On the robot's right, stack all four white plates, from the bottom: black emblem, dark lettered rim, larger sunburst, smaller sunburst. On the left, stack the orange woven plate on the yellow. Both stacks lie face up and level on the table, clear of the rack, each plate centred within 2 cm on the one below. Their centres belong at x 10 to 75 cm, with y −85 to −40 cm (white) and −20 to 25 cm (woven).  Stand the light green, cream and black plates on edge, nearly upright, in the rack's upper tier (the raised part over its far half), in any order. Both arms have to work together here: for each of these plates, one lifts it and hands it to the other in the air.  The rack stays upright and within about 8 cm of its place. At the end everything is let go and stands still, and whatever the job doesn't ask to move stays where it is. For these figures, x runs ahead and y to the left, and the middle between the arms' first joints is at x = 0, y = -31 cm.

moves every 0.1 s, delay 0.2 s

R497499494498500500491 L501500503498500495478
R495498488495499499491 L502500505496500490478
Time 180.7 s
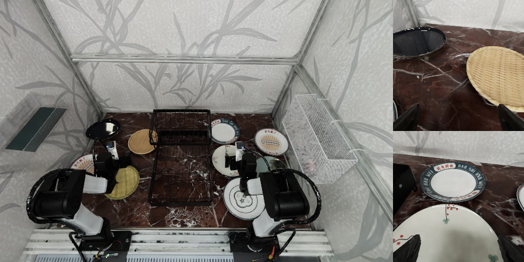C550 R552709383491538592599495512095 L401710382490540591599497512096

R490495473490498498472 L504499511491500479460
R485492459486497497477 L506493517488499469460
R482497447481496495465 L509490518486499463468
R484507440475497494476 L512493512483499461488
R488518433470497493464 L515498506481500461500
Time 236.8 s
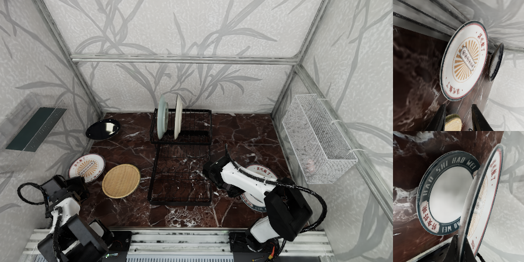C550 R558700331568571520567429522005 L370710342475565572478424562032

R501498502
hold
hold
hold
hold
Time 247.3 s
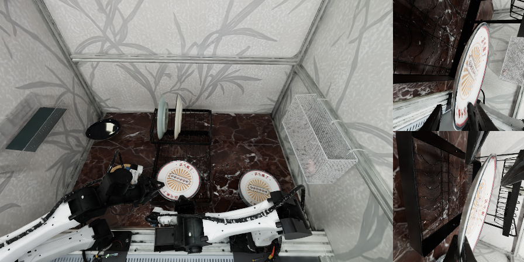C550 R487682314479550584498414551005 L466675320571556542550417526041

R529467497509502506496 L456499522494484507500
R542452497514502508496 L454513540491478509500
R555444506516505509496 L453525552488475510500
R562442516517508509496 L457529557487476509500
R567452528515514508496 L457527557489478506494
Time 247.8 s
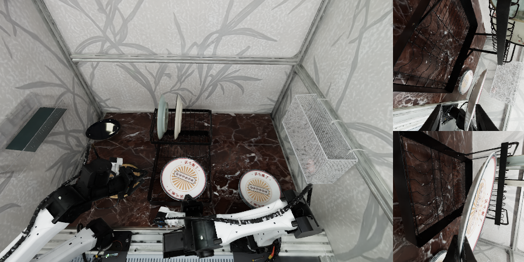C550 R494672312476543587506411546005 L450670331558558557544419538041

R569460533512517508496 L457521559492478504494
R571478536507524506496 L455516560495479503494
R573493538502529505496 L454512563496479503500
R566514532496533501496 L451511564498479503500
R558528526490534500496 L448512564498479503500
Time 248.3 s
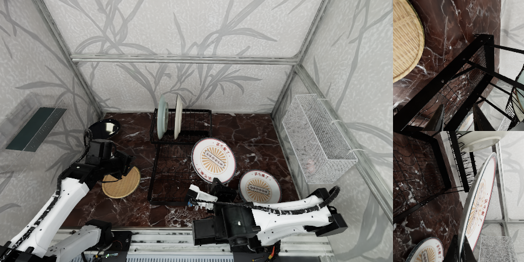C550 R520657322490531595531411533005 L431683355531574560532433567035

R546543517483534499496 L445514563498478503495
R539553511478533498496 L443514562497478503495
R531558505475533499496 L443517562497477503500
R528560502474533500496 L442520561497476503500
R528556498475534501496 L442526557498475503500
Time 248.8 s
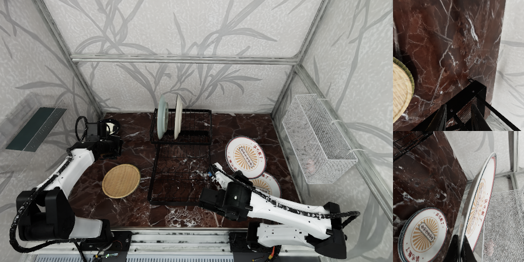C550 R545670333539545580547415525005 L409692383510579561513439578030

R530554496475535501496 L440530554499475503500
R529549494477533501496 L439533548501475502500
R527545492479531502496 L439534544504475502500
R519536491483523501496 L442529533507477502500
R513528491486517501496 L445523525510479502500
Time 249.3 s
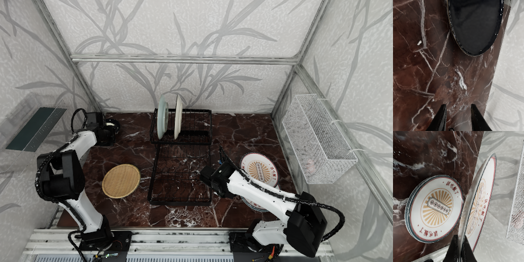C550 R558689334567562541560422521005 L387704405491579560492439579030

R506517491490509500496 L456513515511483501500
R503510492492505500496 L465507510510487501500
R503506492493503499496 L480507503506492500500
R503505492493502498496 L491511499501495500500
R504504492493502498496 L497515496498496499500
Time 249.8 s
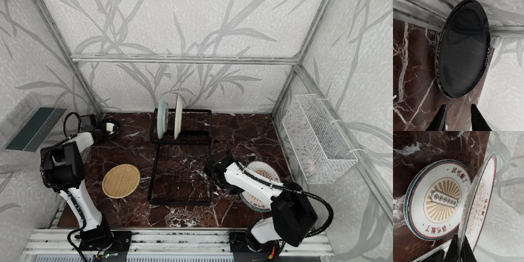C550 R560695334569567528564426518005 L372708413479571567480430568030

R504504492493502497496 L498517494496497499500
R504503492494502497496 L499519493495497499500
R504501493495501498496 L499519493495497499500
R503499495497500498496 L499518493495497499500
R502499497 L500512495497498499500
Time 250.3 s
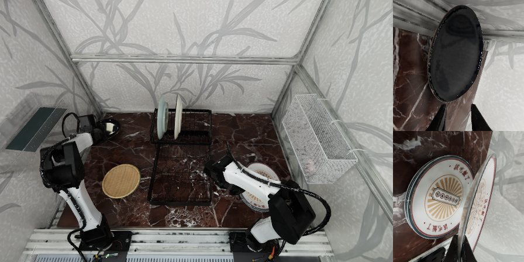C550 R560696333570567524564426520005 L370708413477569568479428566030

R501499498 L501505497
hold
hold
hold
hold
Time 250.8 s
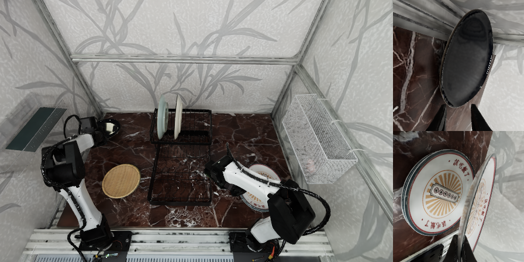C550 R561696332571567522563426521005 L370711412476571566477430568030

R495510503502500502496 L499503500
R491519505503499503496 L497506500501501500500
R490530503502498502496 L497514501
R490536502501497502496 L497521503501502499500
R491534501500498502496 L496525505
R493529502501499502496 L496525506500502499500
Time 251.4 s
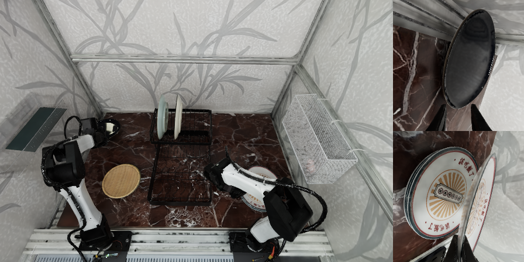C550 R561703331572566522562425523005 L370715411476572565477430568030

R493521503 L495514513502502500500
R495516503502499502496 L494504520504502501500
R496509504502500502515 L493498523504502501500
R497505505502500502515 L493500521502502500500
R497503504502500502512 L494500517
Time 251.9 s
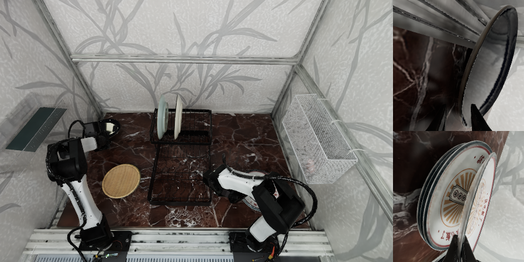C550 R561711330572566521561425525007 L368723414476572565476431568030

R497502504 L496500513
R491508503496498509500 L497500507
R487515502491496517500 L498501503500501500500
R489514502491499526506 L498501502501501501470
R493510502493502533506 L498501502501501501470
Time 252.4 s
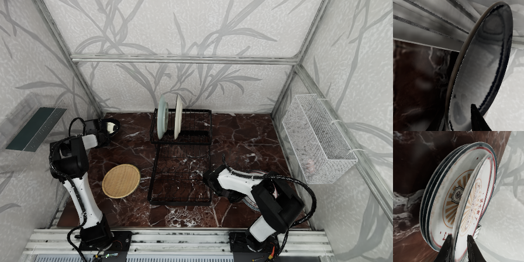C550 R560712330571567520562426527019 L367723418476572565476431568030

R492505500495504530506 L497497504502501501488
R489504498496502525500 L498498503501501501493
R483498495495499516500 L498496503501501501493
R481492494495497510500 L498495503501501501493
R480477499498496507500 L499492501
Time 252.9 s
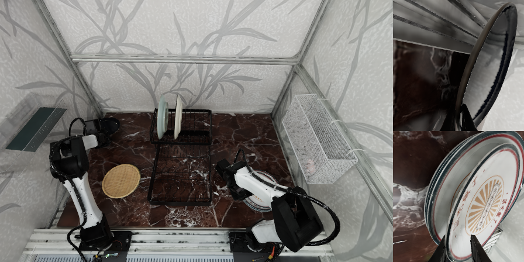C550 R561713328550586510582449525027 L367723418476572565476431568008

R480464505502496506500 L499489500
R469455506507488507500 L503478493
R460452501509481508500 L507467487
R448451493511470508500 L514453477
R444451488512465508500 L519441471
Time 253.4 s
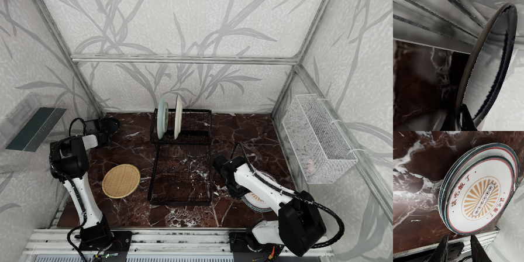C550 R554703328544589514582454533027 L367723417476572565476431568008

R442451484513462507500 L526437464502503501494
R444450483513462506500 L532435462503505502494
R443449481514462505505 L537430459505509504494
R442449479514461505505 L540426458507512505494
R439450476515460504500 L541426455508514506494
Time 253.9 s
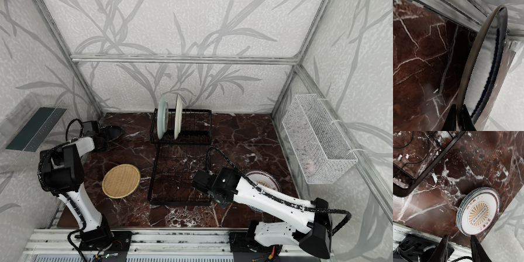C550 R529682320520586547556451567029 L378713397481580556477441577006

R436452474516460503500 L542430452508515505494
R434459474517462502500 L542437449507516504494
R434463474518464503500 L542442446506516504494
R442473480517470504500 L542446443505515503494
R447480484516475506500 L542449441505515503494
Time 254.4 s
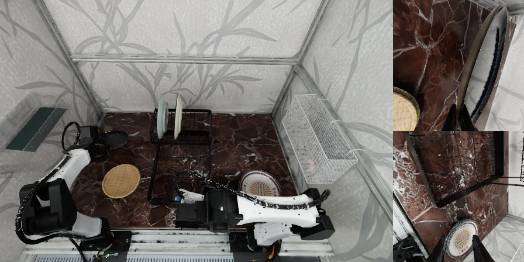C550 R508667309491577563519439577032 L393696376487581557492442581006

R457486490512482508500 L542453439505516502494
R464489492509486508500 L541457437504516501494
R474493495506491507500 L540462434504517500494
R480495496503495506500 L539465433504519499494
R484495497502497506500 L541465434504522496494
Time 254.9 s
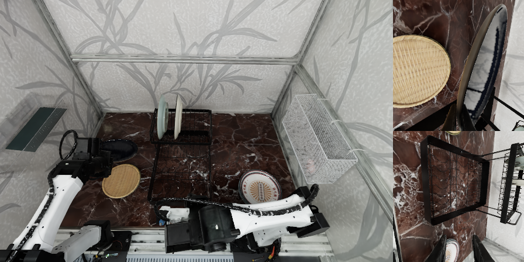C550 R495663305474567570499428569032 L410683350498582558511443581006

R486495497501498506500 L543464437505525494494
R486496496500498506500 L553464450504529491494
R487496496500498506500 L561466461504531489494
R488497496499498505500 L569471478504528489494
R491497497499499504500 L576476492503524490494
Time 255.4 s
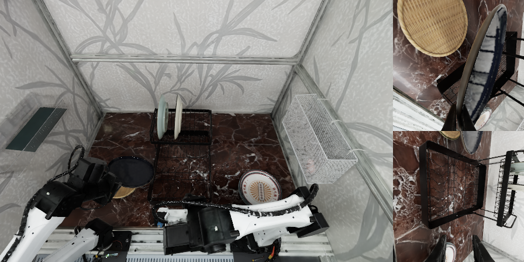C550 R493662304471564571498426567032 L432676320527584547546446571006

R494498498499499503500 L577477505506518489494
R497499499 L578473514510513486494
L564467518513507483494
L552461518514504482494
L535460518513500482494
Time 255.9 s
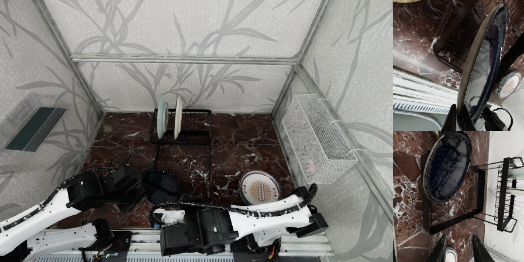C550 R490662304467564570500426567032 L457681313535589528570455555006

R502499500 L524462516512498484494
R502500500 L517464513510498485494
R502500500 L514466511509498487494
L514467511509498487494
L514466510509498487494
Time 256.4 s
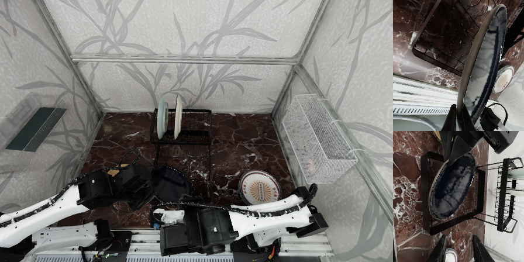C550 R490662304467564570500426567032 L462679315539587530569450553006

L513469510508499487494
L510476507506499490494
L506486504504500493494
L503495502502500497494
hold
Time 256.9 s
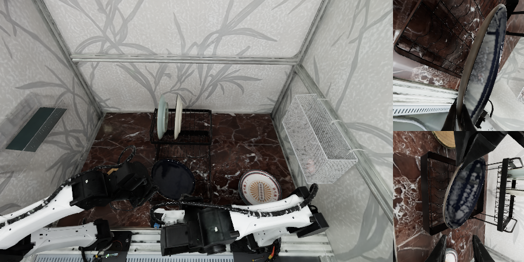C550 R490662304467563570501426567032 L466671318548580537562439550006

hold
L500502499
L500502499
L499502499
L499502500
L499502500
L499502499
L500502499
L500502499
R494502504501501504500 L499502500
R489504508502501508500 L499502500
R487514511503501507500 L499502500
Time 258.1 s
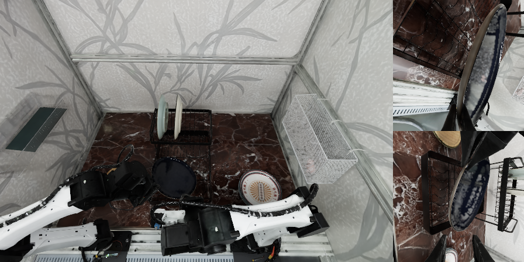C550 R490662304467564570500426568032 L466670318549579538561438550006

R486521514504500505500 L500502499
R486521516503500503500 L500502499
R487519517501500503500 L500502499
R488510515500501504500
R490506512500500504500
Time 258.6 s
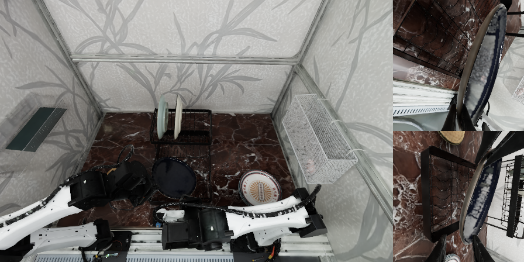C550 R489672308468563571500425566032 L466670318549579538561438550006

R490501506501499503493
R490499502502499502493
R491497500501499502471
R492498500501499501475
R493499501501500501491
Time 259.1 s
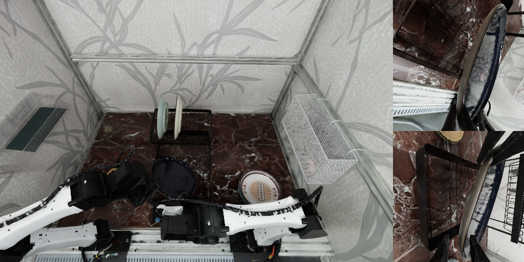C550 R488675311468562572501425566009 L466671318549579537562439549006

R493498501501501502494
R493498502501501502494
R493498502501501502494
R493498502 L500499500500499500536
R494498501 L500498500500499499536
R495496502501501503494 L499500499499500500526
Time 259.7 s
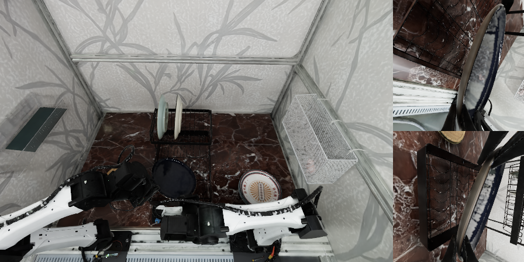C550 R487676311468563571499425566007 L466671318549579538562439549011

R497490503502501504494 L496506498498500504500
R497489503502501504494 L495503496497501504500
R497490503502501504494 L493499494497501504500
R498490503502501504494 L487489490498501504500
R498491502502500503494 L483482486497501504500
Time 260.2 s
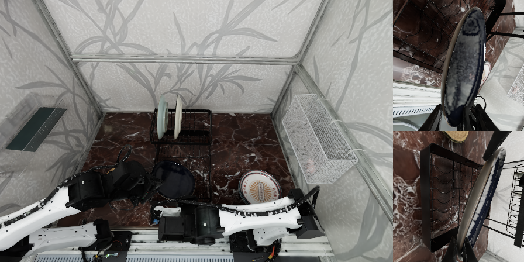C550 R487677311469564570498426567007 L467668318551576540559435549041

R502482501502502506494 L472478493497498505510
R506472500501504510494 L460482498496496507510
R516449500501507519494 L445494517495490510531
R526431500502510526494 L437503529493488511526
R534419506501513531494 L434509537492488510531
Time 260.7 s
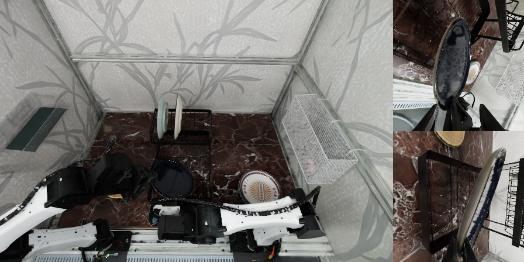C550 R486673311466562570504426567007 L461655320553572545552431550057

R537416514501516533494 L439509537491492508518
R535426530497522532494 L447508532492497505511
R531436541493525530494 L454509531491500503500
R520450556487527528494 L470510518492504501500
R509460563484526528494 L483509509493507499500
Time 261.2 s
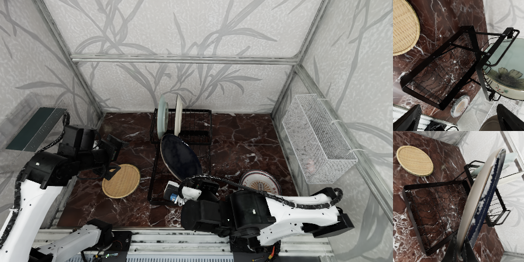C550 R495641314453546575544439565007 L432651343531575559537434565094

R492475567480519528494 L498508495494509498500
R478485567479511529494 L504507491494508498500
R468493568477504531494 L506509489494506499500
R463492569478500535494 L505510489493505499500
R458492564479496537494 L505510490493504498500
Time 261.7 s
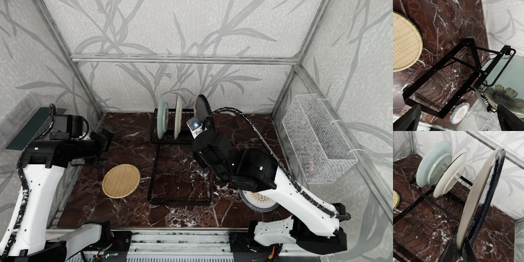C550 R504625345473547584585470544007 L424651350530576558538435565094

R455493560481494538494 L505510490493504498500
R457493541485492533494 L504510491493503499500
R460492526490490527494 L502508493495502499500
R467488509495490520494 L500505496497501500500
R474483500500490516494 L500502498
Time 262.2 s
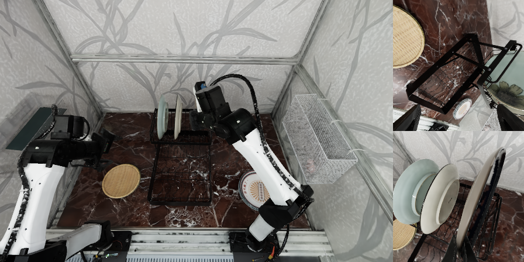C550 R499629374465558573593513534007 L425653347533578553540438567094

R478482497502491512494
R481484498503492510494
R482484498504493509494
R483484499504493509494
R485484500504494508494
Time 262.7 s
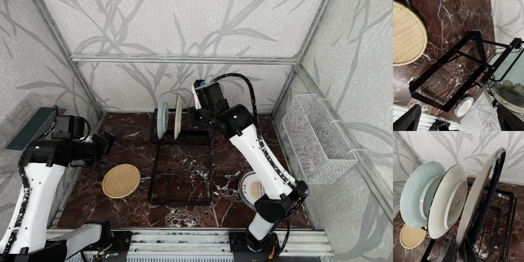C550 R496629374459558570591520536007 L425653347534579552541438567094

R488486501504495507494
R492489500503497505494
R495492500502498503494
R498496500
R500498500
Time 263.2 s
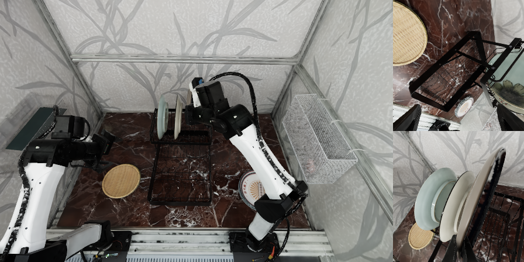C550 R492626374452554569588525541007 L425653347534579552541438567094

hold
hold
hold
hold
hold
hold
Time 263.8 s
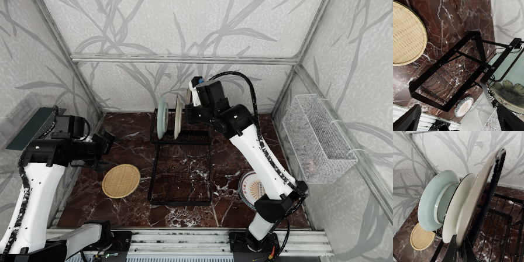C550 R492625374451552569587526542007 L425653347534579552541438567094

hold
R501500498503500498494
R502499496507500497494
R502502494509500496494
R502504490510499496494
R501505490509499497494
R500506493509499499494
R500515497508500500494
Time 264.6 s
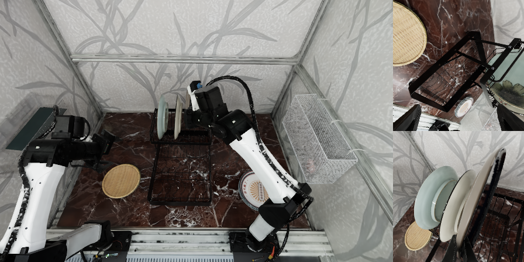C550 R491628372452551571587521544007 L425653347534578552541438567094

R501525498506500500494
R503530500504500499494
R505529501
R506524501503501500494
R507521500502500501494
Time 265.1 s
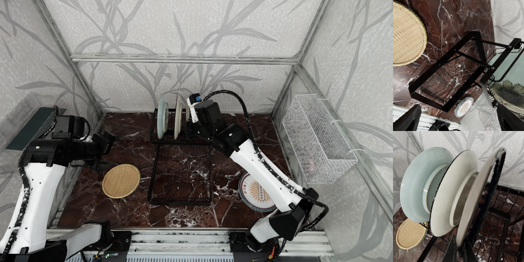C550 R492641371453551572588517545007 L425653347534579552541438567094

R505515499
R505511498502499501494
R502508500
R500506503
R500506502499500499530
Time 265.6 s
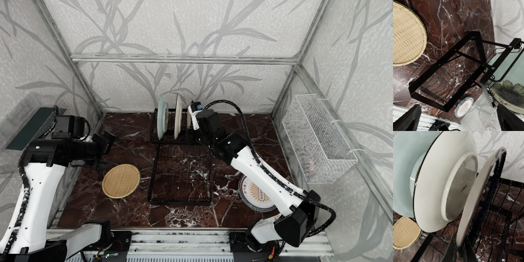C550 R492647370452550572587517546007 L425653347534579552541438567094

R501506502499500500530
R502509501498500499522
R505524496493500495500
R508530491490500492500
R511531487489500491500
